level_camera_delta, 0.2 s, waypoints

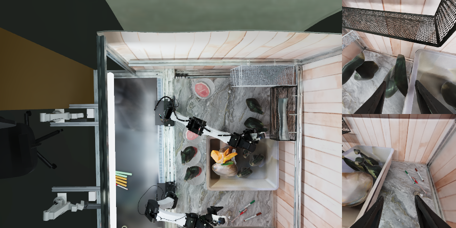R 306 1760 -690, 88 44 17, 19 1 -98, 60. L 546 1818 -181, 79 52 31, 35 3 -94, 59. Camera 2020, -1 100 -3, 100 1 0

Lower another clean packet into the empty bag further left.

R500500500500500500499 L517508503499501498501
